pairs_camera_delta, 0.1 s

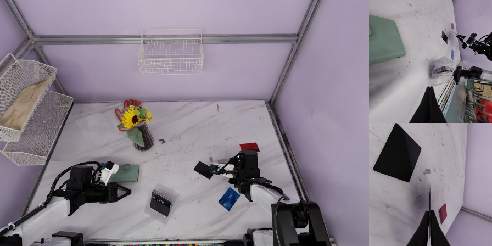R 196 178 915, -16 -11 98, 11 -99 -9, 1. L -218 264 819, 79 14 60, 60 -33 -72, 0. Camera 882, 0 -63 -78

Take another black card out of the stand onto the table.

R: position x=+6 y=-16 z=+15 rotation rx=+10.7 ry=+0.1 rz=-4.1 grip=-1 | L: position x=+0 y=+0 z=+0
